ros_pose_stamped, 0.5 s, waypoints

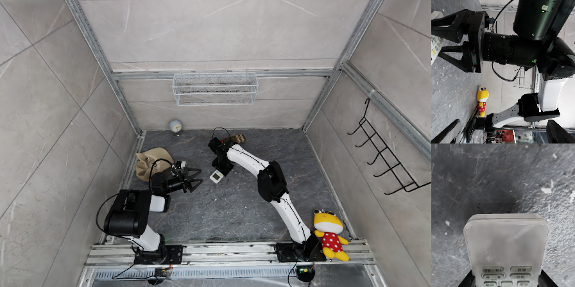R 393 23 44, 8 9 -99, -65 -75 -12, 53. L 291 133 175, 34 -94 -1, 3 0 100, 87. Camera -105 55 907, 63 0 -78, -1 -100 -1
right_pose: {position: {x: 0.3929, y: 0.0234, z: 0.0443}, orientation: {x: -0.936, y: 0.347, z: -0.020, w: 0.055}}
right_gripper: {position: 0.0533}
left_pose: {position: {x: 0.2914, y: 0.1327, z: 0.1746}, orientation: {x: 0.697, y: 0.131, z: 0.110, w: 0.696}}
left_gripper: {position: 0.0870}

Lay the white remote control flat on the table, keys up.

right_pose: {position: {x: 0.3706, y: -0.0003, z: 0.0223}, orientation: {x: -0.940, y: 0.341, z: 0.008, w: -0.011}}
right_gripper: {position: 0.0418}
left_pose: {position: {x: 0.2913, y: 0.1325, z: 0.1741}, orientation: {x: 0.700, y: 0.134, z: 0.114, w: 0.693}}
left_gripper: {position: 0.0883}
